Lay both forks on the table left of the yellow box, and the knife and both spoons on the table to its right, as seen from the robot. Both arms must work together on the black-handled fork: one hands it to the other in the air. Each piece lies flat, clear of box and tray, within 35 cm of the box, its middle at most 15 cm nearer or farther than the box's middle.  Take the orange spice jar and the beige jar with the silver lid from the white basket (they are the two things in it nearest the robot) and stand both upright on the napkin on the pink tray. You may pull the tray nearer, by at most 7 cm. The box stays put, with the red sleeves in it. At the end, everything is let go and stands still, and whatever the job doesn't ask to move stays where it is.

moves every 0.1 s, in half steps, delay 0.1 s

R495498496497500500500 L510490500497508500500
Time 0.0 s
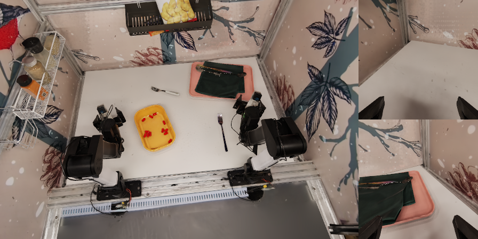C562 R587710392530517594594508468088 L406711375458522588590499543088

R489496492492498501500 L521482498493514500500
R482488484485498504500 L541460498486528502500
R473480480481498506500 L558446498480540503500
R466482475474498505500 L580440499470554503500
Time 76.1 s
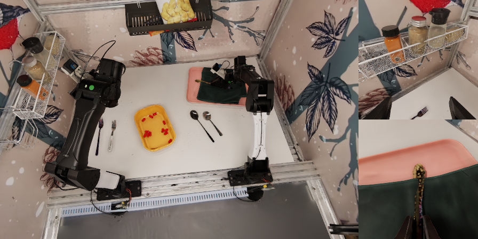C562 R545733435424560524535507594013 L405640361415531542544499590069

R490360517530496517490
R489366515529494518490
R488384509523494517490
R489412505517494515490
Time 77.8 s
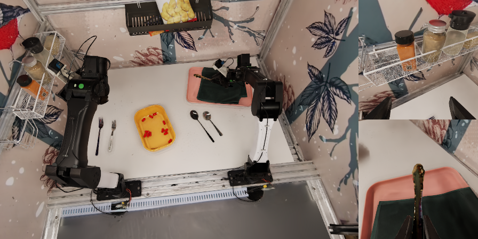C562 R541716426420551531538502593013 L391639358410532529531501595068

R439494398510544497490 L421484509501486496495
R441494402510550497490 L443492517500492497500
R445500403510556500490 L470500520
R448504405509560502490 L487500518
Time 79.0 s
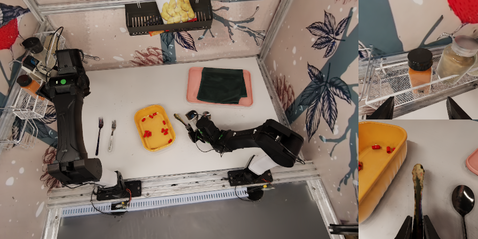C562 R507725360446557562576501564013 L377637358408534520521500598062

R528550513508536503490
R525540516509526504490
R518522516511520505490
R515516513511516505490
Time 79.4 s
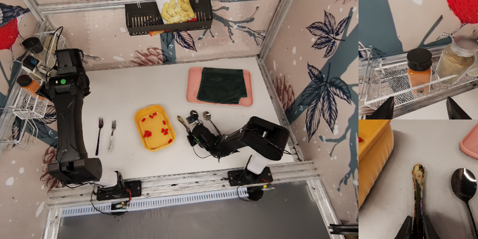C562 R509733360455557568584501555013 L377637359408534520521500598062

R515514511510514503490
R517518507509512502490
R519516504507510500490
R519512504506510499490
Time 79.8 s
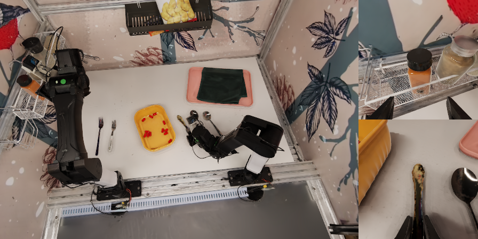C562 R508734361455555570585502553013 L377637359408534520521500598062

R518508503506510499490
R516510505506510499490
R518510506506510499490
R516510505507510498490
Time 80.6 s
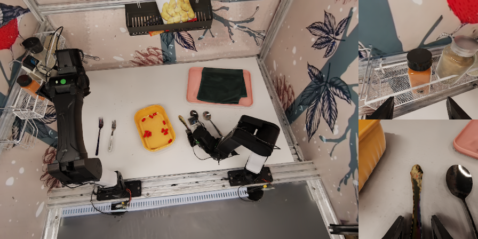C562 R510735361457553573587501550033 L377637359408534520521500598062

R504506498
R502506497
R500504497
hold
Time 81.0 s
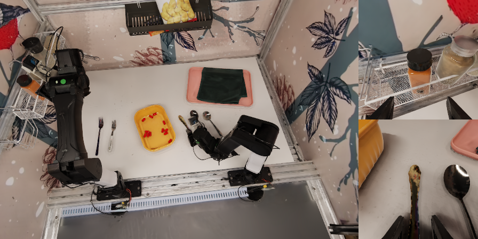C562 R511735362458553574587500549033 L377637359408534520521500598062

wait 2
R501478498 L476504505500500500504
R501454498 L453510510
R510416500 L437514515
R516388505499502502500 L437522525
R562392511495508496506 L449518532498508499500
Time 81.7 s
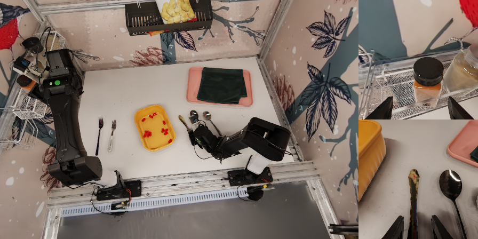C562 R512728361458552574587501549033 L369637357407534516517499599066

R606410511487512491506 L458516534500510500500
R651440511481516481506 L469516532500510500500
R661454507478514479500 L475514527500510500500
R662466502477508478500 L483510523500508500500
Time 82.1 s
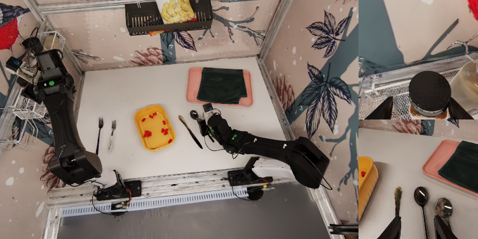C562 R528709365464550579592504539040 L362639359407534517518500598066

R660474498475506479500 L486512522500508500500
R649484493476500482500 L491514518498506499500
R631488487478496486500 L495512516
R589492483482488491500 L498512513
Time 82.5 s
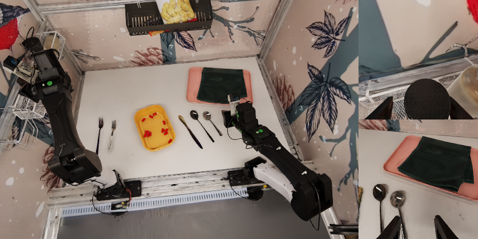C562 R558703370481558579597500523041 L359639361408534518519500598066

R553490485488484496500 L499510512
R512486487494478498500 L500508510
R493484490499480502500 L500508510
R488480493502484501500 L500508507
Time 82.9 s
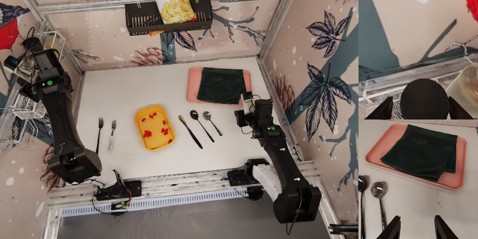C562 R569703368483565574597499523041 L359640361408534519520500598066

R491478496504488501500 L501508506
R494478498504492501500 L500504503
R496476499504494501500
R497480500
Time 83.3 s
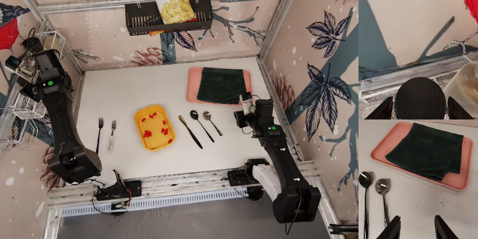C562 R568703368479565573596500528041 L359641362408534520521500598066

R497488500
hold
hold
hold
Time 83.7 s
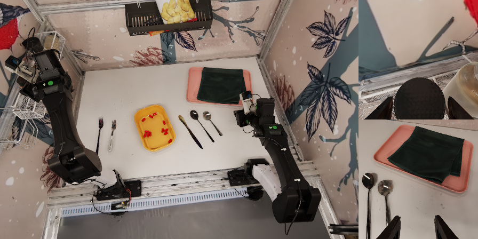C562 R568701368478565573596500529041 L359640362408534520521500598066

hold
hold
L500500500500500500460
L500500500500500500460
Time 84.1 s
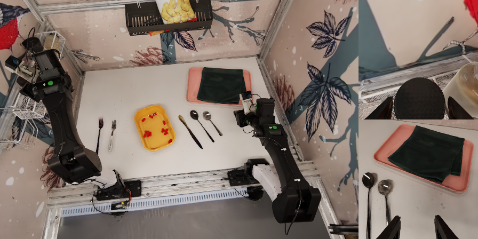C562 R568701368478565573596500529041 L359640362408534520521500598057

L500500500500500500460
L501500498500500500460
L500500500500500500460
L500500500500500500460
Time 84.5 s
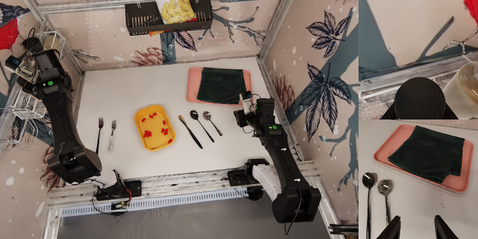C562 R568701368478565573596500529041 L359641362408534520521500598041

L501474498
L502446497500502500490
L504412498502518501490
L508392496502534501490
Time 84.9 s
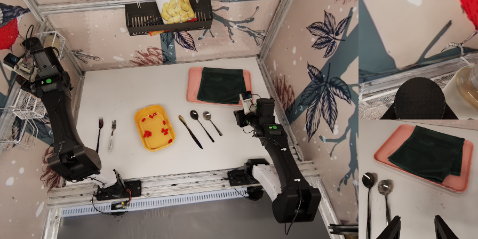C562 R568701368478565573596500529041 L359637363409535521522500597041

L509404494499542502490
L512420501497546500490
L514458508496536499490
L515482511496526499490
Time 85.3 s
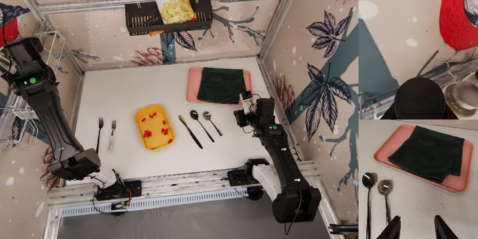C562 R568701368478565573596500529041 L359622361413533536537498593041

L512496511496516499490
L508494506497510500490
L506490502
L504488501
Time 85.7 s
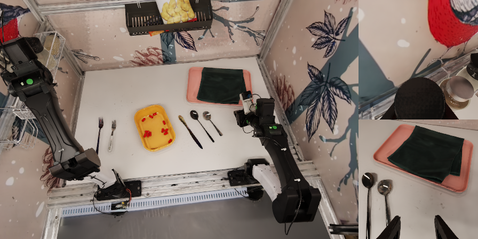C562 R568701368478565573596500529041 L360622363416535542545500589041

L501486498
L501486498
L501488498
L500494500
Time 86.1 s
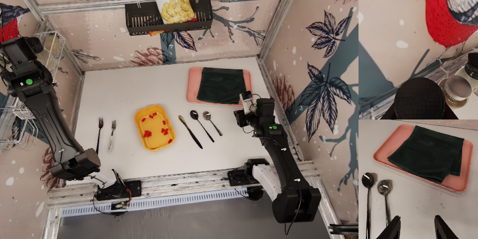C562 R568701368478565573596500529041 L360622363417535543546500589041

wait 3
L525496503503506500490
L550494507503512500490
L597492514503522500490
L637490513500532500490
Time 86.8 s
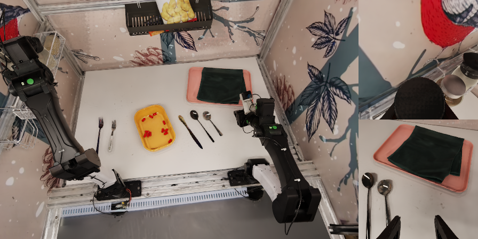C562 R568701368478565573596500529041 L364621365418535546549500587041

L658496507500536500490
L659506503500534500490
L651528507498532499490
L644546516498530499490
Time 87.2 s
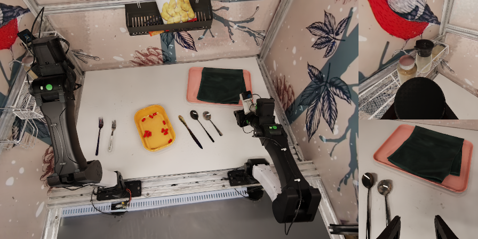C562 R568701368478565573596500529041 L391619370433533566570500571041

L638560525498528499490
L635560529501528498490
L634552531507528498490
L632546533511528498490
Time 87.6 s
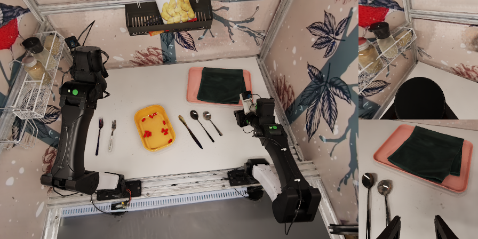C562 R568701368478565573596500529041 L418631376450538578585503553041

L632542533512530497490
L634538534514530495490
L636538538514532495490
L640546543512532494490
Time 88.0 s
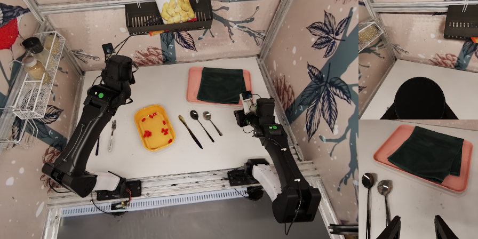C562 R568701368478565573596499529041 L442640381469538587594503533041

L646560548508534496490
L651566548505538496490
L655566546505542496490
L656564545506544495490
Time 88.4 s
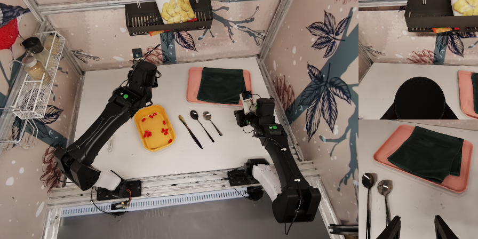C562 R568701368478565573596499529041 L465651388486537592599502514041

L657564543508544496490
L660568543508546496490
L661570541506546495490
L659572540506548495490
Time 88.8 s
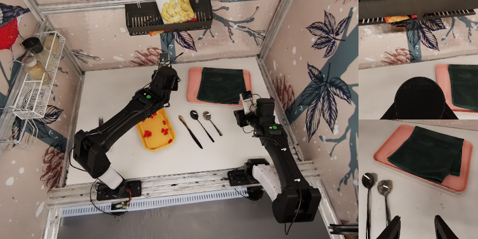C562 R568701368478565573596499529041 L489663395506537593600501492041

L660570538506548495490
L662558537508550493490
L664544536510550490490
L666538535511550488490
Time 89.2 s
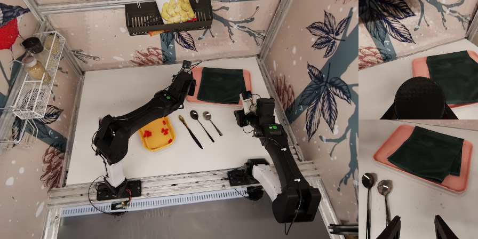C562 R568701368478565573596499529041 L511681402526540588595502470041

L667540533511550488490
L666548530510552490490
L664556526509552492490
L664560523508552493490
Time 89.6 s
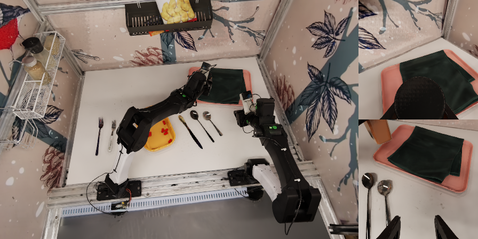C562 R568701368478565573596499529041 L535692410546537580587500450041

L638566515506546495490
L615574505504538498490
L573578492500528500490
L547574490500518500490
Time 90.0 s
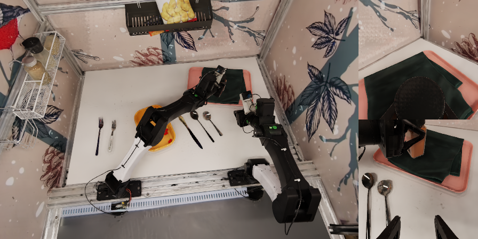C562 R568701368478565573596499529041 L554704415562534571575500434041

L525560486501512498490
L520542490504508495490
L517530490505506494490
L516534492504506495490
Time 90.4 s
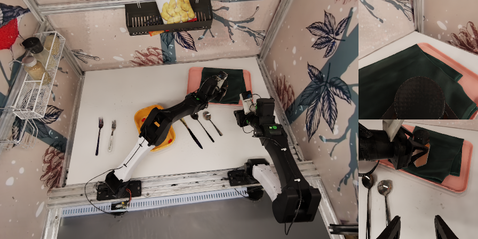C562 R568701368478565573596499529041 L557713415565536568572500431041

L514540488501506498490
L512544487
L509538487
L511530488
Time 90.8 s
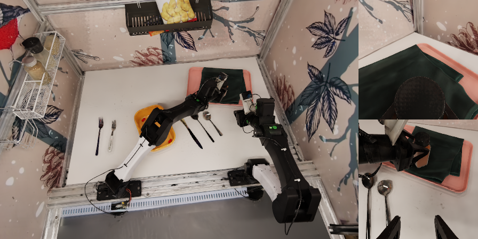C562 R568701368478565573596499529041 L558715415565534568572500431041

L511526488
L511524488
L511524488
L509524487
L509522487500504500530
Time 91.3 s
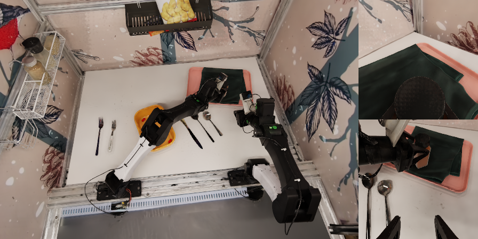C562 R568701368478565573596499529041 L558715415566534568572500430041

L507518490499504502530
L505508494500502500526
L500508497
L497510500
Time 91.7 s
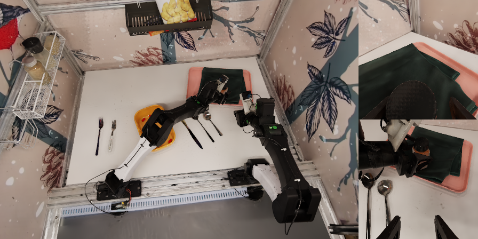C562 R568701368478565573596499529041 L559717413567532566570500429069

L496512499
L496512499
L497510500
L497508500
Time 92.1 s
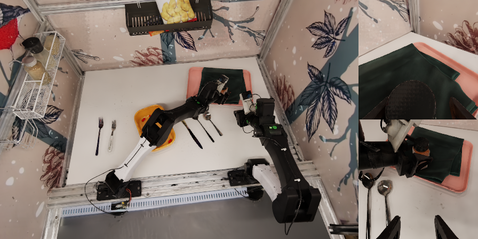C562 R568701368478565573596499529041 L559717413567532566570500429069

L497506500
L497506500
L497506500
L497506500
L499504502
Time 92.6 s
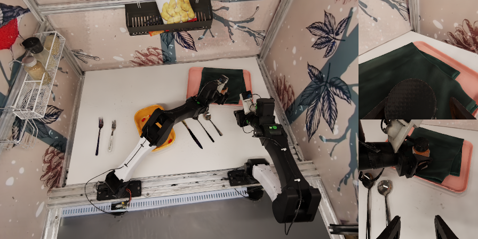C562 R568701368478565573596499529041 L559718413567533566570500429069

hold
hold
L499496502
L500492503
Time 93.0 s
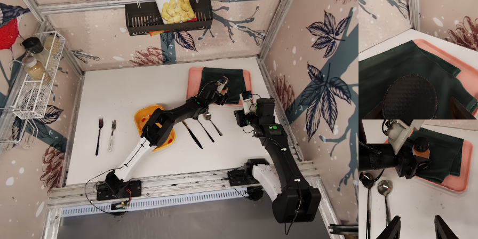C562 R568701368478565573596499529041 L559719413567535566570500429069

L500492503
L500492503
L487484491
L477476478
L452456455
L437402444506498492500
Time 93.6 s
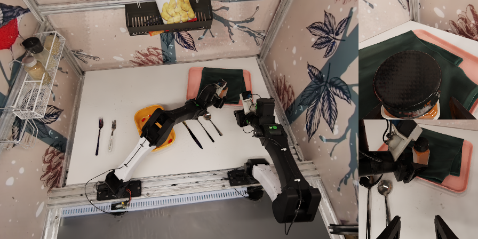C562 R568701368478565573596499529041 L556727410565541564570500429069

L417336454515490483500
L402310465520480480500
L382312478521470481505
L365332488517462483505
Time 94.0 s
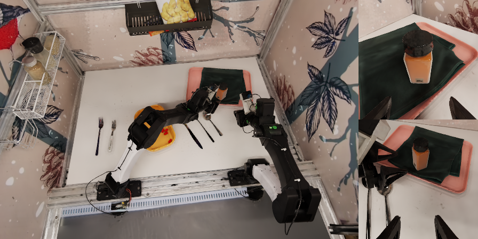C562 R568701368478565573596499529041 L542717399562543565573500431071

L352352493514456488506
L344364492511454488500
L343372487509454492500
L341380480505454494500
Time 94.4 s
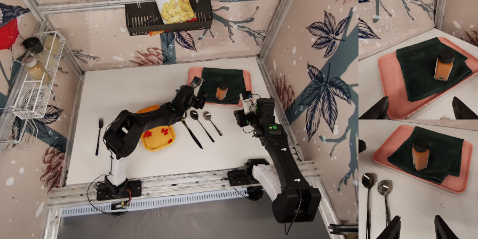C562 R568701368478565573596499529041 L521698396550537578584501446077

L338388478504454495505
L336396474502454497505
L332408471500454500505
L332416469497456500500
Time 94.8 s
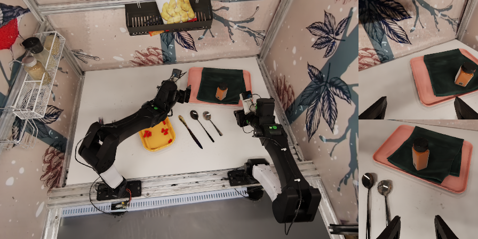C562 R568701368478565573596499529041 L498680394533533588594500465082

L332424466497456500500
L330430462494456501500
L332436459494456501500
L333438457494456501500
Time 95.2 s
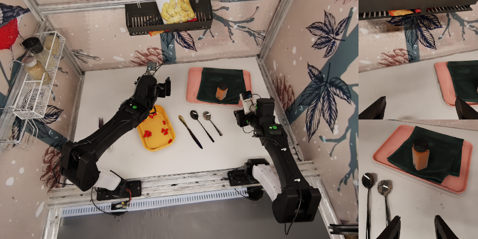C562 R568701368478565573596499529041 L473666391513533594599499487084

L334432455497458500500
L334422455500458500500
L335416454501458498500
L337416452501460498500
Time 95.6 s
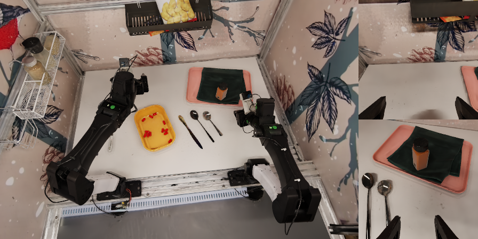C562 R568701368478565573596499529041 L446657387491535593600500509084

L341422450501462498500
L346428449500464500500
L356432449500468500500
L363432449500472500500
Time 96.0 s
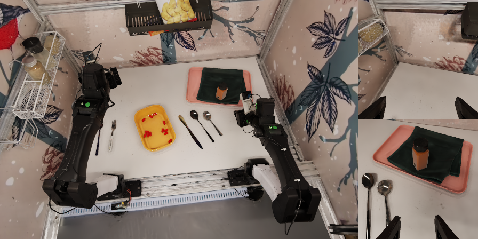C562 R568701368478565573596499529041 L418646383467534588594500535084

L368440453500476500500
L375452458499480502500
L387472464497488500500
L395482468497494500500
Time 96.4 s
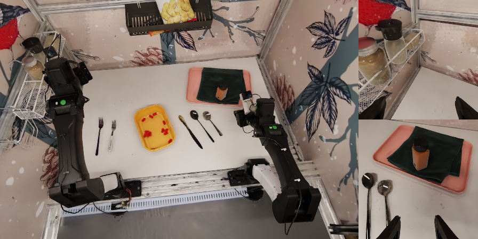C562 R568701368478565573596499529041 L392636376451533580585499553084

L405488470499500502500
L413488473
L437490481503510502500
L454484488506512505500
